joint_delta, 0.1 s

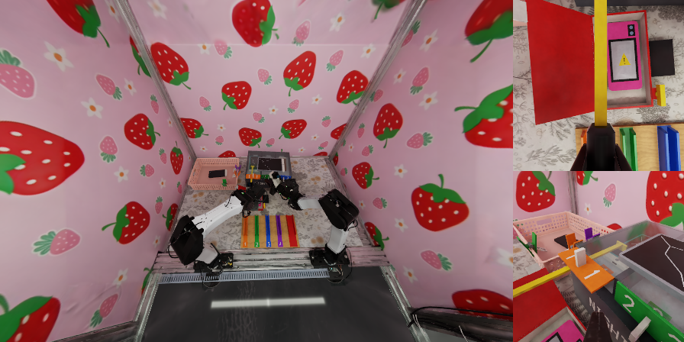R joints 34 109 49 50 -14 -3, 408 7 147, 68 72 -16, 73 -69 0, 0. L joints -45 84 65 -52 -16 -38, 257 116 130, 41 -1 -91, -8 -100 -3, 20. Camera -119 87 893, 63 -2 -77, -3 -100 0

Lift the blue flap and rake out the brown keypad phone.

R498500500500502500500 L510507501536488516480
